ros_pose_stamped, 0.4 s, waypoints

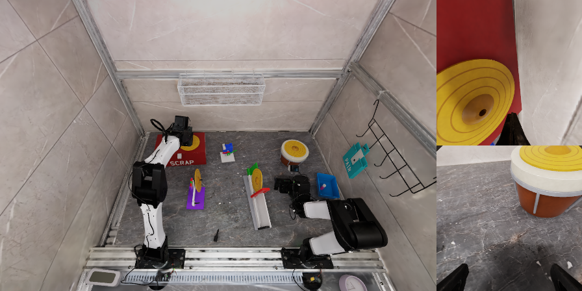R 354 -289 57, 86 0 -52, -3 -100 -6, 95. L 564 224 167, 69 -9 -72, 71 -9 70, 0. Camera -116 60 901, 64 0 -77, 0 -100 0
right_pose: {position: {x: 0.3544, y: -0.2893, z: 0.0566}, orientation: {x: -0.870, y: 0.030, z: -0.492, w: 0.019}}
right_gripper: {position: 0.0948}
left_pose: {position: {x: 0.5641, y: 0.2237, z: 0.1669}, orientation: {x: 0.693, y: 0.614, z: 0.249, w: 0.283}}
left_gripper: {position: 0.0000}

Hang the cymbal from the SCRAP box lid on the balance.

left_pose: {position: {x: 0.5660, y: 0.2243, z: 0.1654}, orientation: {x: 0.692, y: 0.617, z: 0.250, w: 0.280}}
